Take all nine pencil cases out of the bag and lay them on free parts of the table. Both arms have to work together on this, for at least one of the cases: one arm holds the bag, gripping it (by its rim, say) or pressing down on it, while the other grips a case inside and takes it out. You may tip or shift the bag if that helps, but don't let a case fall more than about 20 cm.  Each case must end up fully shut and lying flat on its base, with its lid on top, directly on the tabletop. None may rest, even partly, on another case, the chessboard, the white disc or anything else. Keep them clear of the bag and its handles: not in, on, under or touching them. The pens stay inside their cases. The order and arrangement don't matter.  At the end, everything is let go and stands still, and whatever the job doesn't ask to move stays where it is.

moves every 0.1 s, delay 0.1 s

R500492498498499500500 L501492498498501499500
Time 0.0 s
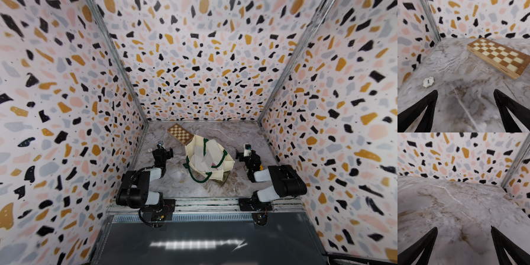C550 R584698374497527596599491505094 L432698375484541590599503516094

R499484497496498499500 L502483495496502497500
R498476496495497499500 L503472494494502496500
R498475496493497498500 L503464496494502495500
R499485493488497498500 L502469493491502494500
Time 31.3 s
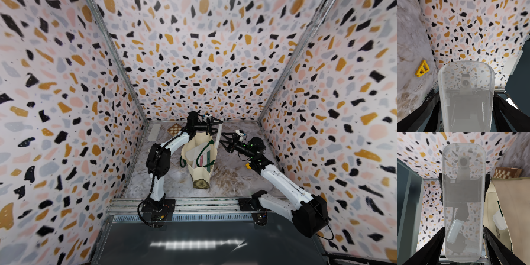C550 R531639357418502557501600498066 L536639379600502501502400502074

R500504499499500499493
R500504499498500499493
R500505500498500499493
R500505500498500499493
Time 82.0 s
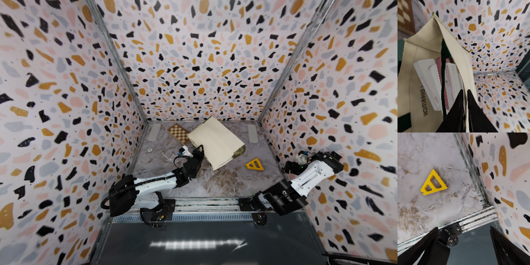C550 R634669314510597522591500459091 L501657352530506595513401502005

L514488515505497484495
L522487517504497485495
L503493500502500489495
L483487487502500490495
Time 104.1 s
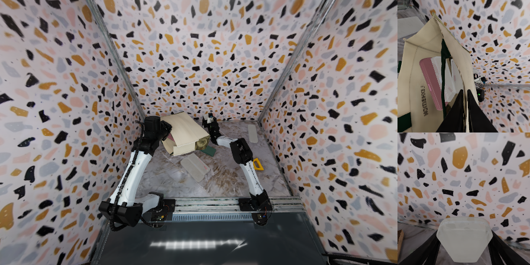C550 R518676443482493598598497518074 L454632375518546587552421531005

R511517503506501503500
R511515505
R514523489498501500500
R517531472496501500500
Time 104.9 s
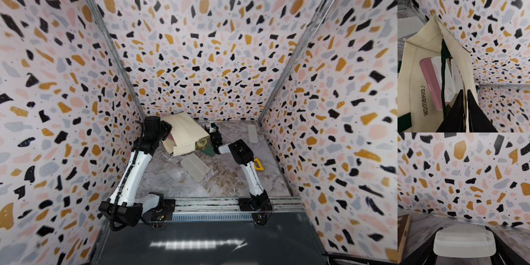C550 R523692428481496598598496519074 L454632375518546587552421531005

R511509483476503499500
R510499486476504500500
R510504486476504500500
R509515484473503499500
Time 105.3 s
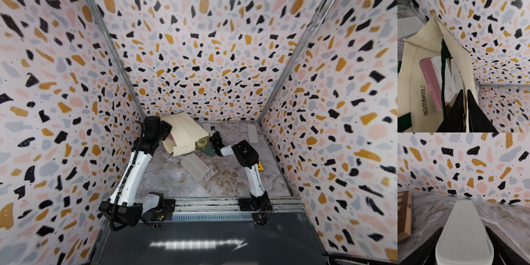C550 R525701421482523596598495519074 L454632375518546587552421531005

R509523485472503497500
R508523486472503497500
R505516492473503498500
R503510495475502499500
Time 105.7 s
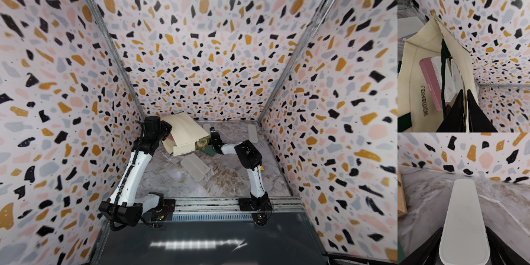C550 R527712415487552585598494519074 L454632375518546587552421531005

R503510496475502500500
R505519494473502499500
R506520493479502499500
R507520493485502499500
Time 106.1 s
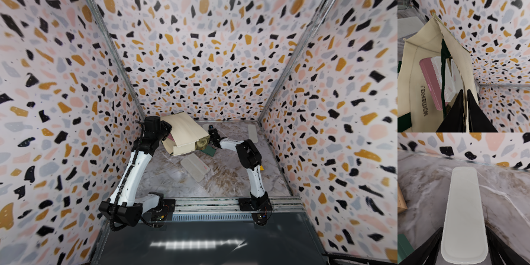C550 R525713414489569572598496519074 L454632375518546587552421531005

R509514495490502500500
R507506500495502501500
R507505502496502501500
R508506502497502501500
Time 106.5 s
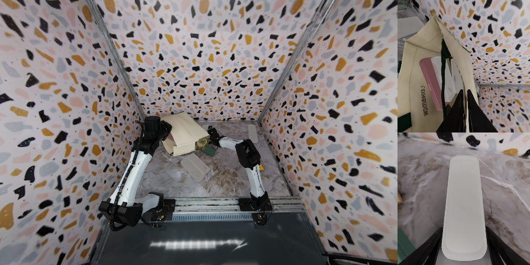C550 R525716412489574566598497520074 L454632375518546587552421531005

R507505503497502501500
R506505502
R505504502
R505505501
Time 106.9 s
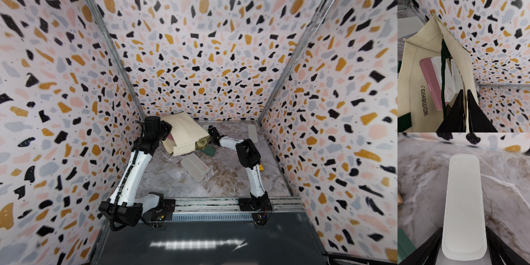C550 R526716412488575564598499520074 L454632375518546587552421531005

R504504501
R504504501
R504504501500501499517
R504504501500501499517
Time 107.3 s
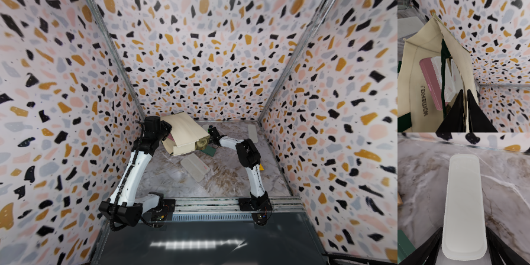C550 R526717412489576564598499519077 L454632375518546587552421531005

R502500502501501500511
R498494502503500500500
R497494502503499500500
R497494502503499500500
R499472496
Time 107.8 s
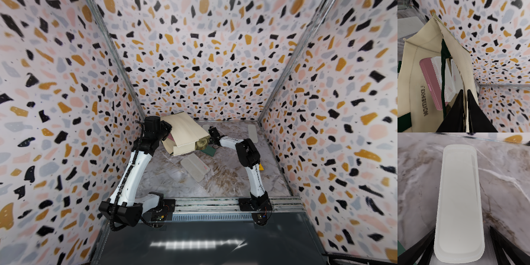C550 R528719412490578562598498518090 L454632375518546587552421531005

R502450491
R521432484500502500500
R537415482500505501500
R551411478500507502500
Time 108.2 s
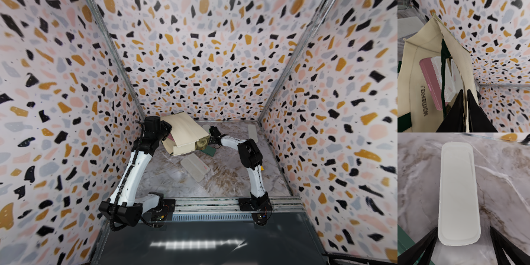C550 R531713407493580559598496517090 L454632375518546587552421531005

R564420474499509502500
R568436463495509501500
R565446454493508501500
R559452447493507502500
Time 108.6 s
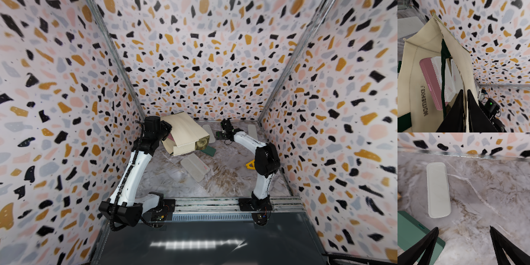C550 R552691400500582557600496505090 L454632375518546587552421531005

R557453442493507502500
R559459441493507502500 L525500501501502500495
R562464443493507502500 L550501503501504499495
R566472445492507501500 L569500505502505497495
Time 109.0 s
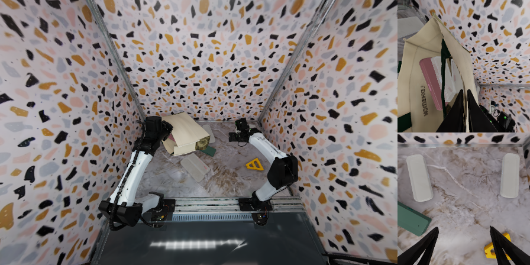C550 R573680384507586550600495494090 L458633374519546587554422530005

R567477446492506501500 L571497509503503495495
R566482448492505501500 L565493511505499494495
R565484449492504501500 L561490513506497494495
R562486447493503501500 L560488514507496494495
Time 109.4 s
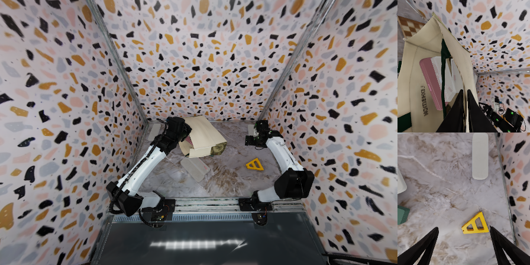C550 R599675368514591539598493480090 L486636374531548582557421524005

R558487445494503502500 L561488514507497494495
R550487438495502503500 L562488514506497494495
R544486434496502504500 L563489514506498493495
R534486428497502505500 L563491513506498492495
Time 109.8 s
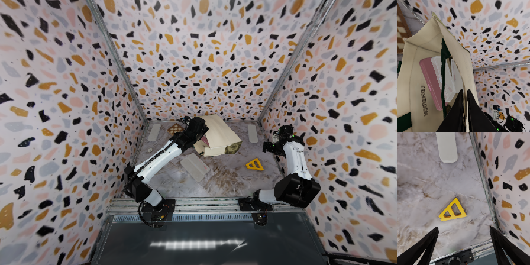C550 R623674350518595526594491468090 L510636377536544582555419519005

R526487425498502506500 L564494512506499491495
R513487421499502507500 L564498512507500489495
R504487420501502508500 L565501513508502486495
R493488448503498506500 L565503514508503484495
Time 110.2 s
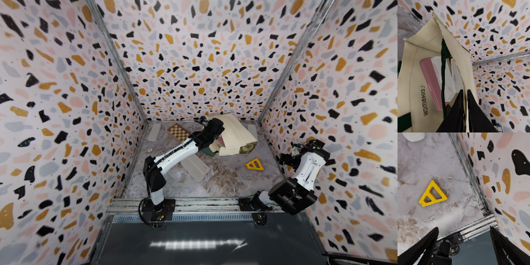C550 R637672323516597518589494456090 L534638379543539581552415513005

R486490478504494504500 L566501515508503482495
R483492503505490502500 L565500515509504480495
R487492507505493501500 L563499513509505477495
R490492507505495500500 L543501508509504476495
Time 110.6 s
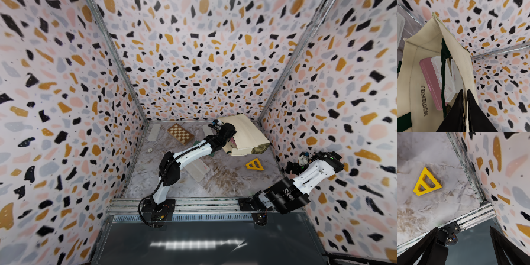C550 R637671312511598516589497455090 L556647382552531580543410507005

R491492507506496500500 L525502505508502476495
R493492505505498499500 L510504503508501476495
R495493503504499499500 L506508503508500476495
R498495502 L487506499507499478495
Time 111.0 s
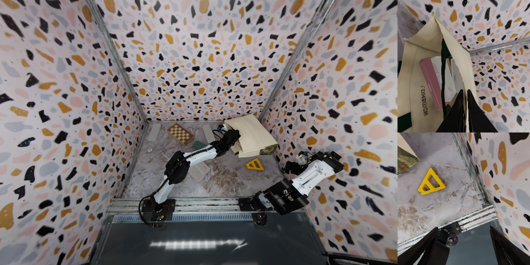C550 R635670313510597520591499458090 L566654382559519578529404501005

R500498501 L470502494506499481495
R501499501 L498495502505499483495
R502499501 L531476514506498483495
R502499500 L506475506507498485495
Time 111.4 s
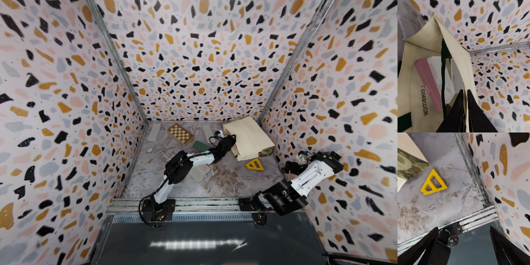C550 R634670314510597522591500458090 L564663382561510579518402499005

R502499500 L462486491505498486495
R502499500 L476496492502498490495
R502499500 L518482507504498488495
R502499500 L501476506505498486495
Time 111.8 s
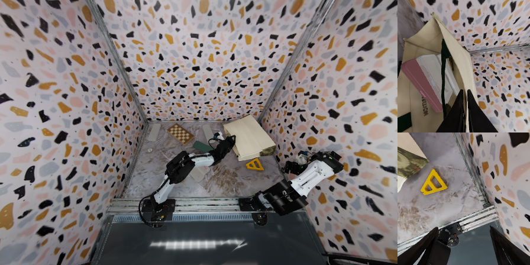C550 R634670314510597522591500458090 L564664381561503579510401496005

L459487492504498487495
L476500492501499491495
L519488507503498489495
L518476511505498488495
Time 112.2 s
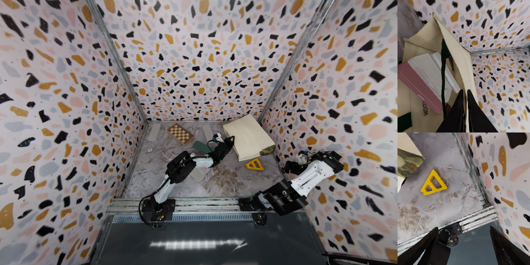C550 R634669314511597522591500458090 L562665381560497580503400494005

L491486501502499491495
L477499492499499497495
L481495494
L487480499502499495495
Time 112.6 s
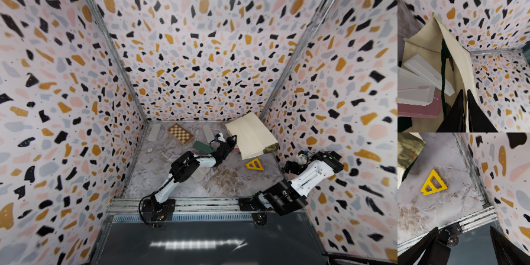C550 R634669314510597522591500458090 L565666381560493580499400492005

L488475500502499494495
L488476500502498495495
L488478500501498496495
L490482501501499496495
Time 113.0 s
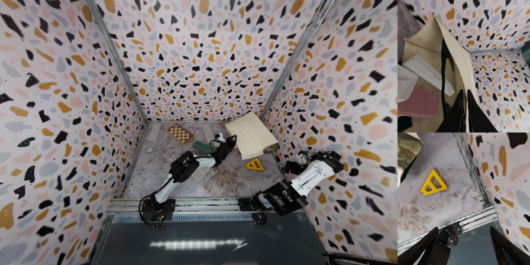C550 R634669314510597522591500458090 L564664381560491579497400492005

L492489502501499497495
L495499503
L498507503
L501509501
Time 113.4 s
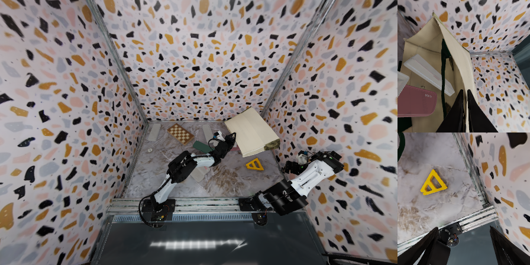C550 R634669314510597522591500458090 L562658381559487580492401489005

L502508500
L501507501
L501507501
L501507500
L501507500
L501507501
L501506501
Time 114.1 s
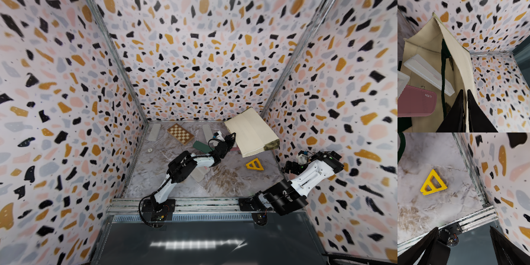C550 R634669314510597522591500458090 L562659381559487580492401490005

L501505501
L501505501
L501505501
L501505501
L501504500
L501504501
L501503501
L501503500
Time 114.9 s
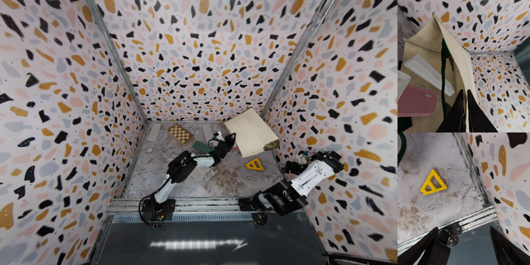C550 R634669314510597522591500458090 L562660381559488580493401490005

L501502500
L501502500
L501502500
L514502505501502499495
L527502509502504498495
L538500513504507497495
L542497512504509496495
